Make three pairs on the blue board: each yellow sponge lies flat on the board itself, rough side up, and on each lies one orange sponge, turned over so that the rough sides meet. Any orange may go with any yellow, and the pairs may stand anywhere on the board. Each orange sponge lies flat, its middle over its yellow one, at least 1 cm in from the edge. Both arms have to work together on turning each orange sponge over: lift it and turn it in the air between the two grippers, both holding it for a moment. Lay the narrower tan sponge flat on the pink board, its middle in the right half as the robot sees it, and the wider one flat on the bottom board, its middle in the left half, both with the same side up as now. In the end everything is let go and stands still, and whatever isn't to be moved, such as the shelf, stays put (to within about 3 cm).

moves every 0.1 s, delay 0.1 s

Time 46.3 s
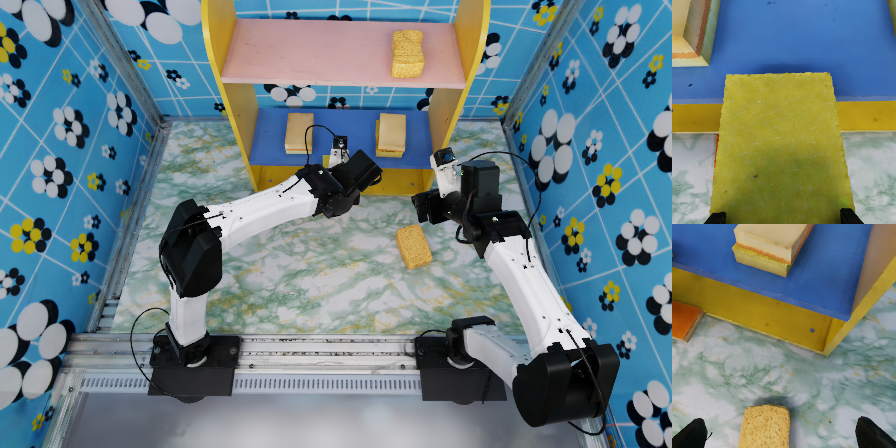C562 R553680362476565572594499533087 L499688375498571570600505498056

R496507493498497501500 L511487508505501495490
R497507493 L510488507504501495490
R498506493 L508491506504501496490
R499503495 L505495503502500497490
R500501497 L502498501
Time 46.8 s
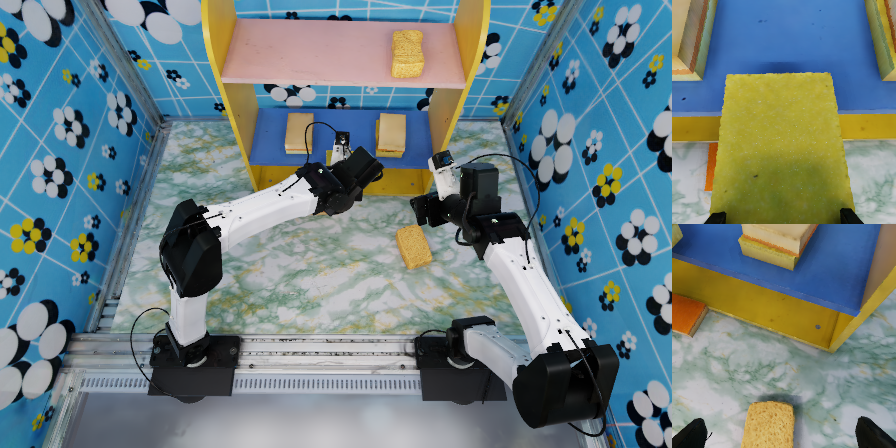C562 R552682361474566570594500535087 L501685377501569572600501497056

hold
hold
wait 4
L501501507500501501490
L502502514499502501490
L503504535499503502490
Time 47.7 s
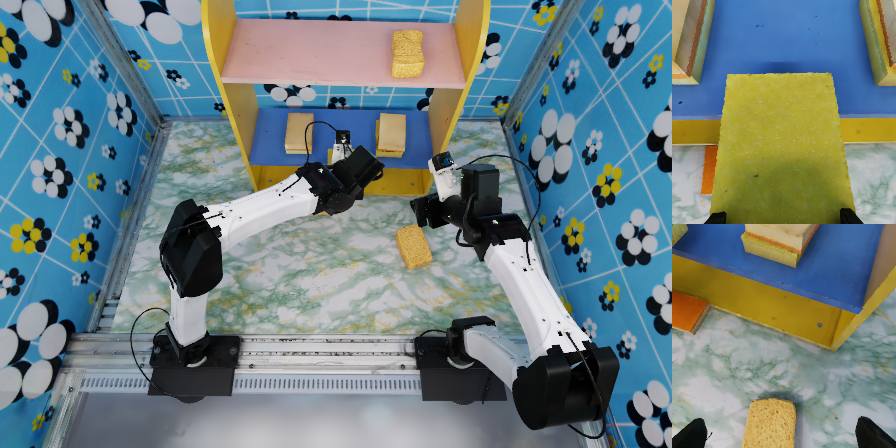C562 R552682360473566570593500536087 L502685378502569573600500497056

L503508552498505503490
L502511565499506503490
L502513568499506502490
L502514554500505501490
L504513540501503500490
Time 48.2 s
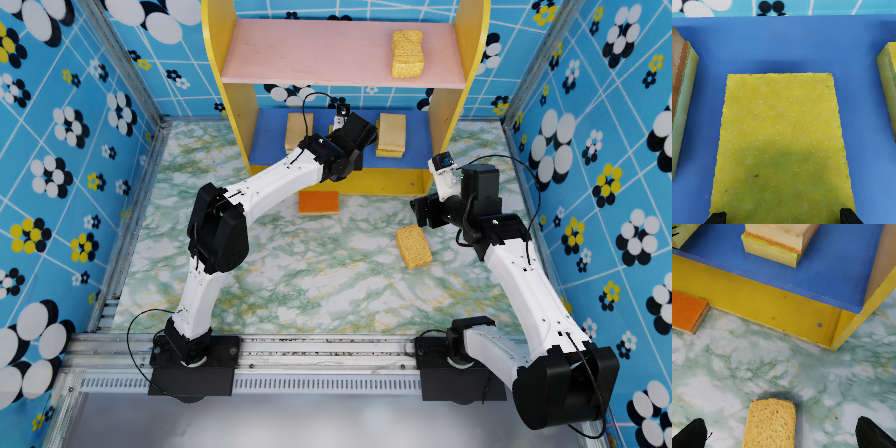C562 R552682360473566570593500536087 L502688405503568573600499496056

L504513521
L506510513500502501490
L506507506
L504504503
L501503500500501501532
